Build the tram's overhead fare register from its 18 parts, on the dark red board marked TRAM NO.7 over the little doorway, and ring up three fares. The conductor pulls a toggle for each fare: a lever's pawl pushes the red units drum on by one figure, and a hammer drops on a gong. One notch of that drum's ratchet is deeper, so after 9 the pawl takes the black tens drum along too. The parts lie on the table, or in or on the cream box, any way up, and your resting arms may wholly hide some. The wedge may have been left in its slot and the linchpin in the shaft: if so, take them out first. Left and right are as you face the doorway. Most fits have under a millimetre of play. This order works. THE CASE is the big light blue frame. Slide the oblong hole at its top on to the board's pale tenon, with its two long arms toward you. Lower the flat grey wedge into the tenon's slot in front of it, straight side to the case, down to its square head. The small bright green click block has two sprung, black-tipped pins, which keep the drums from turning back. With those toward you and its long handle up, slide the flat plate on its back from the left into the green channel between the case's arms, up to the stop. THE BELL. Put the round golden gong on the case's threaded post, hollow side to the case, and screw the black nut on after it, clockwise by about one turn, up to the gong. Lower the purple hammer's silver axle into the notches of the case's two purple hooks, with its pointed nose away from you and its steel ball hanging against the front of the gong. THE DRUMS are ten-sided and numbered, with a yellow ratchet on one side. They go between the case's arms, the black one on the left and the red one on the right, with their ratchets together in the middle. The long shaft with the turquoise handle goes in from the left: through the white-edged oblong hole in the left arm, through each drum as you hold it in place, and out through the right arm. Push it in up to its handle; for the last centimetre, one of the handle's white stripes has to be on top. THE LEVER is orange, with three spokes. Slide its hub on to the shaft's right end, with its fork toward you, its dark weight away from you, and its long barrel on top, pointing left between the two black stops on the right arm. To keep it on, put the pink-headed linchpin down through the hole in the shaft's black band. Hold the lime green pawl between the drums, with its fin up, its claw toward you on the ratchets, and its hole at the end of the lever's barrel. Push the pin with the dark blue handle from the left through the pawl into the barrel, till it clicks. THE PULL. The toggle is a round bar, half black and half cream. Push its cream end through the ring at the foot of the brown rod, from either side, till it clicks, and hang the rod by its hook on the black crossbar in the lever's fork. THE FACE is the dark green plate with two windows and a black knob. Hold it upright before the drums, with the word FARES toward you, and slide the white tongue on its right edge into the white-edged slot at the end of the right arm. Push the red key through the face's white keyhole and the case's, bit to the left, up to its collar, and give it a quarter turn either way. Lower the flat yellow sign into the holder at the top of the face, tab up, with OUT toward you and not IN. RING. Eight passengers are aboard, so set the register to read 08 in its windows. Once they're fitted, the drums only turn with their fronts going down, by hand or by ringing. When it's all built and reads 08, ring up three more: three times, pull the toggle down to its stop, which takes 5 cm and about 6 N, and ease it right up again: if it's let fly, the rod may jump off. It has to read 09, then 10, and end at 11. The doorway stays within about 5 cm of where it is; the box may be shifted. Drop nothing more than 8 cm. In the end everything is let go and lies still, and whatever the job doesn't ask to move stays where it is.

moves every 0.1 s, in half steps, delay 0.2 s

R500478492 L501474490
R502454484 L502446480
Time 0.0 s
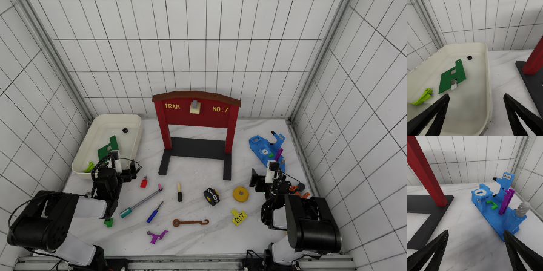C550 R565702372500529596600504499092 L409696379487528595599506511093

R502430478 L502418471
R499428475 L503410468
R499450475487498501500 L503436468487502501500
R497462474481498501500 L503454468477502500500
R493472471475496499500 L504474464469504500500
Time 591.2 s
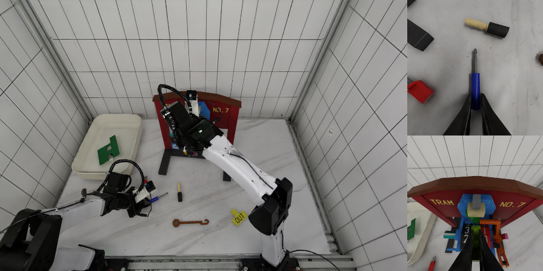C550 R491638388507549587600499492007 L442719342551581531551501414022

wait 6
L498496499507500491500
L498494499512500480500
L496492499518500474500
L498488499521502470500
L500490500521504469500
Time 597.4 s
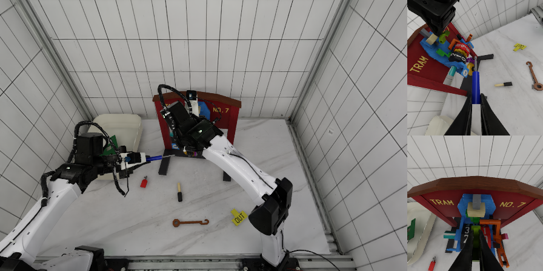C550 R490639388507549587600499492007 L451656356580542543518551416013

R496510505 L514450547526514503490
R506508516 L516456554528514506490
R514512525 L516452575532516505490
R513504520 L513462558526512503490
R508500523 L510468561526512503490
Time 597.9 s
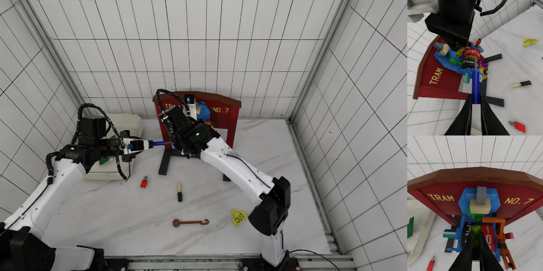C550 R489643388507550587600499493007 L454648368582540542509563423013

R502498521 L508472569528512504490
R500500523 L508470583530512504490
R498502520 L504482588530512504490
R496504515 L504486588532512505490
R492504512 L503484569529512502490
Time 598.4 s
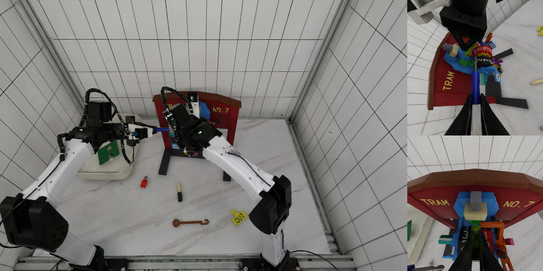C550 R491643391507549587600500492007 L455645380583538541502572430013

R493504510 L511494559527510501490
R493504510 L518498549523510500490
R493504510 L519498543521508500490
R495504509 L524502534517506499490
R498504506 L525502522513504497490
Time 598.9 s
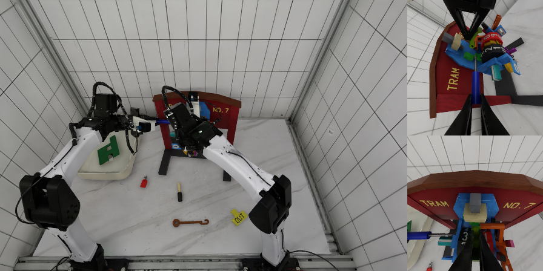C550 R491643392507549587600500492007 L456648394584536540495579439013

L525502515511504497490
L525508513507504498490
L523518513
L522524512
L522524510
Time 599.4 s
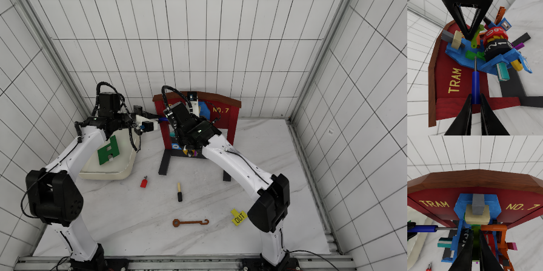C550 R491644393507549587600500493007 L458649397585533541495583444013

L522522510
L518516509
L514512510
L512508510
L510510509
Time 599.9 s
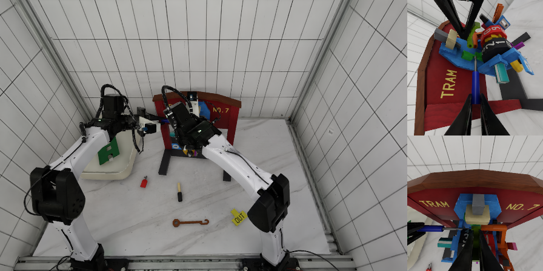C550 R491644393507549587600500493007 L460652398586533539494583444013

L510510507
L510510507
L509508507
L505506505
L501502504
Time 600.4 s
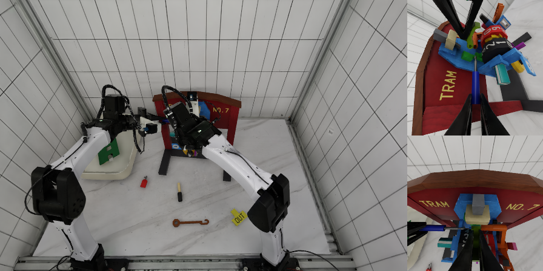C550 R491644393507549587600500493007 L461652398586532539494583445013

hold
hold
hold
hold
hold
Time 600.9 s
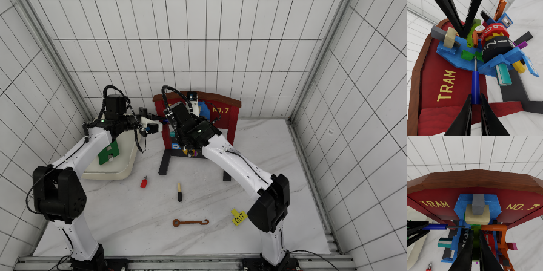C550 R491644393507549587600500493007 L461653399586532540495583444013

R499502502 L502500499
R501506504501502502494
R500508506 L504500499
R502512507 L504500501501502498490
R502518507498504501494 L506500502
R502522507 L506500502
R500526506 L506500502
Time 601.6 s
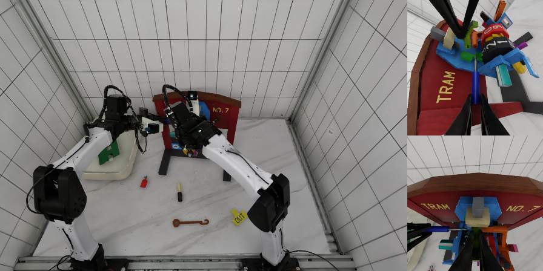C550 R490643394506548588600501492007 L462653399586532540495583444013

R500528506 L508502502499504498490
R501528504 L506502502
R501532504 L508500502
R501532504 L508494500
R501528504 L508490500501506496490
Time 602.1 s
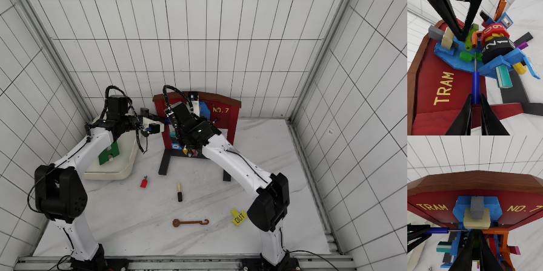C550 R491645395507548588600501491007 L462654399586532539495582444013

R501522504 L506490502501504496490
R499520502 L504490501
R500516500 L504486501503504497490
R498516499 L504484499503504497490
R501516498 L504484499503504497490
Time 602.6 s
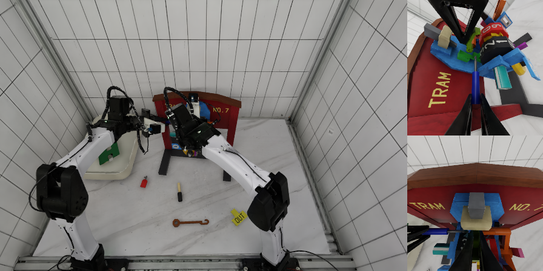C550 R491647396507548587600501491007 L463655399586533539495582443013

R501516498 L504486499
R501514498 L502490499
R500508500 L500496500
hold
hold
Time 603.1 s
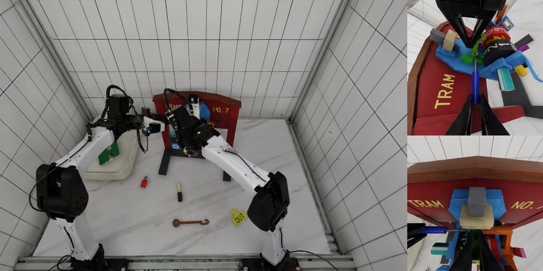C550 R491649396508549587600501491007 L464653399587531538495583444013

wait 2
L502500501
L502498501
L504498501
L504498501
L504500499
L504502499
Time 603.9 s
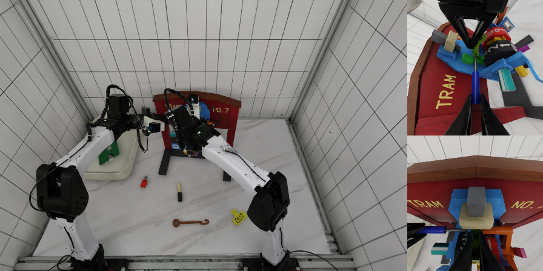C550 R491649396507549587600501491007 L464652399588531537495583444013

L504504499
L504504499
L504504501
L504504501
L504504501
L502504501
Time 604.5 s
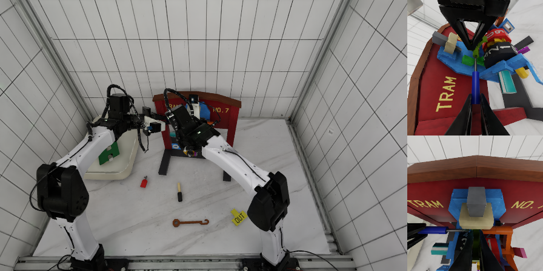C550 R491649396507549587600501491007 L465652399588531537495583444013

L501504502
L499504502
L499504502
L501504502
L506504500
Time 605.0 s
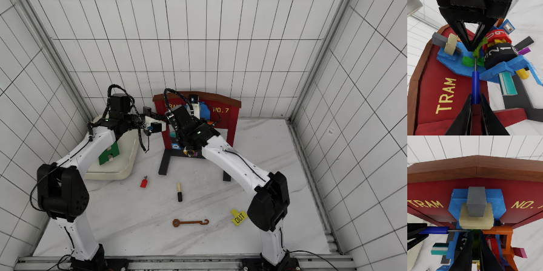C550 R491649396507549587600501491007 L465652399588530537495583444013

L511504499
L513504499
L515504498499502498490
L515502498
L517502499
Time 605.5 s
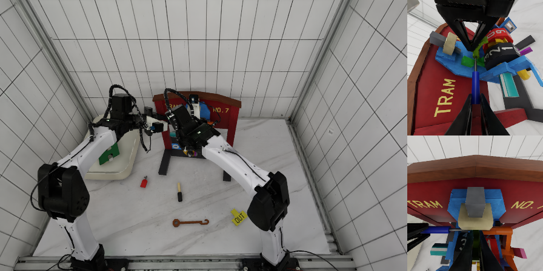C550 R491649396508549587600501490007 L466652399587531538495583444013

L511500497
L507500498
hold
hold
hold
